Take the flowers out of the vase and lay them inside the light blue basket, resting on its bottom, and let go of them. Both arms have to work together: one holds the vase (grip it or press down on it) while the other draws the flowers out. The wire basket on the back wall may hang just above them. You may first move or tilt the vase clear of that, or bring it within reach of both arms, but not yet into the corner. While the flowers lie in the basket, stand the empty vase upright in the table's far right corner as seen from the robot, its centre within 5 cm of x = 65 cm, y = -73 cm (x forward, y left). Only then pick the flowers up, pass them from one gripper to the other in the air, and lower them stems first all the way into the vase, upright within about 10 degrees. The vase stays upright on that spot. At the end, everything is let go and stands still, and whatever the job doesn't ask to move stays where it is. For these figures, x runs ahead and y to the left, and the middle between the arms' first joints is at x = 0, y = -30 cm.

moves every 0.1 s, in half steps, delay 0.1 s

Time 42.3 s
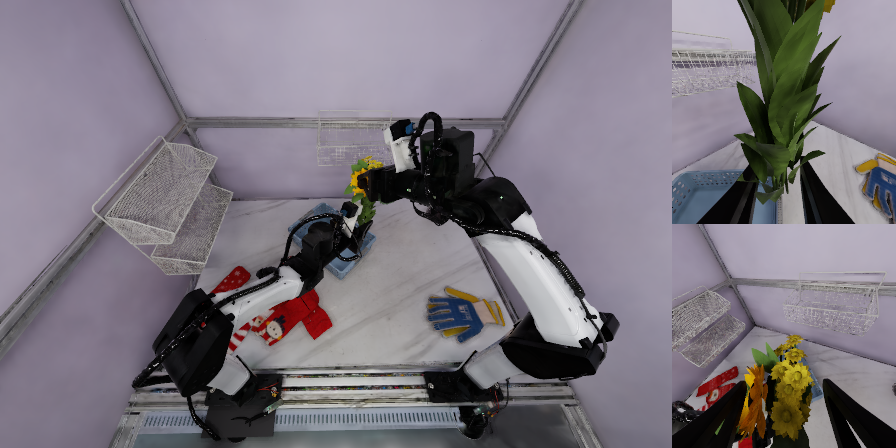C550 R525584361450540577586515549078 L525625361570504571571500430035

R499492508503500506500
R501494506
R502496504
R502498504
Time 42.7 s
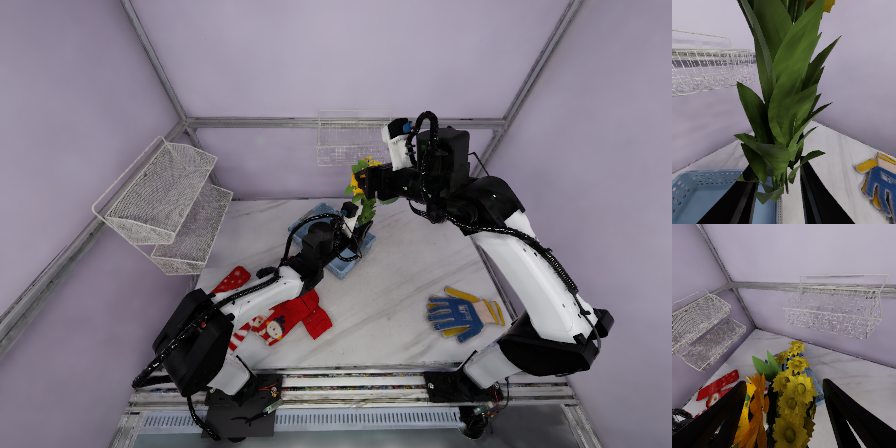C550 R524583362449538577586516549078 L525625361571504571571500429035

R502502504
R502502502
hold
hold
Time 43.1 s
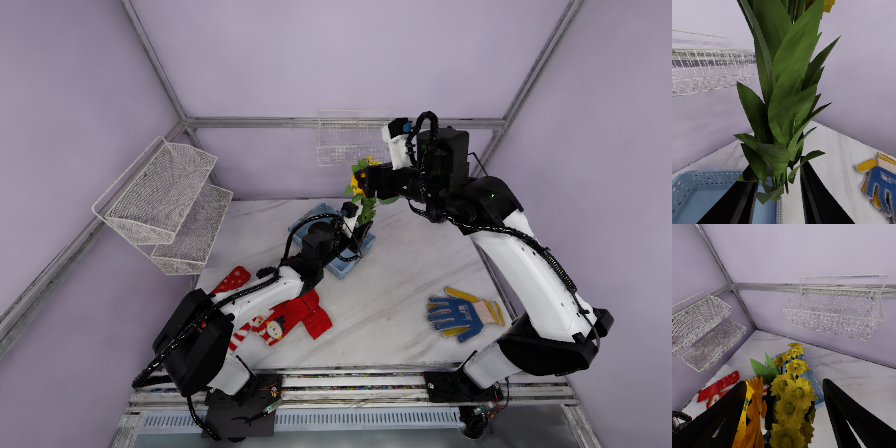C550 R524584363449537577586517549078 L525625361571504571571500429035

hold
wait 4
R502498498500500500460
R502498498500500500460
R502498498500500500460
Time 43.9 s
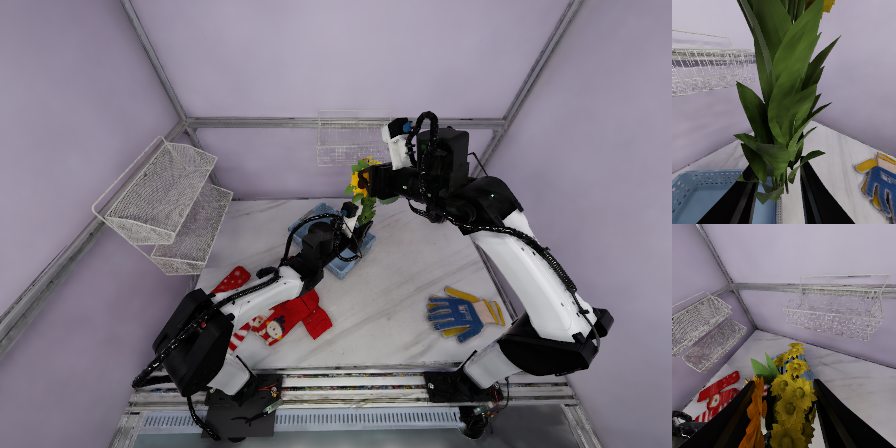C550 R524584363449537577586517549049 L525625361571504571571500429035

R500498498500498500461
R497498494500496500471
R496498496502498500472
R497498494502498500472
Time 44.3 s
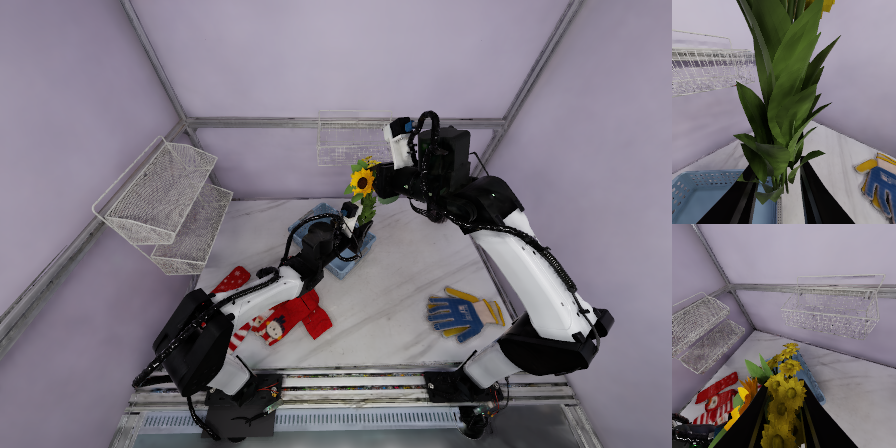C550 R525584364450537578586517548028 L525625361571504571571500429035

R498498496500498500472
R498498496
R498498496
R498498496
R498498496
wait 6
